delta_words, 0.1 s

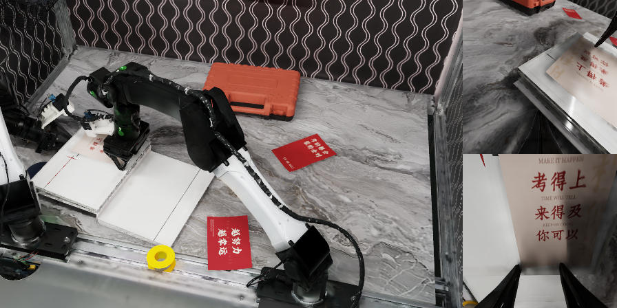R -252 872 889, -14 99 7, 37 -1 93, 57. L -412 914 985, 81 57 14, 30 -20 -93, 0. Camera 938, 0 70 72, 100 0 0

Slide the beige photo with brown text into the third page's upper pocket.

R up 7 near 1 tipaway 0 open 37 L right 0
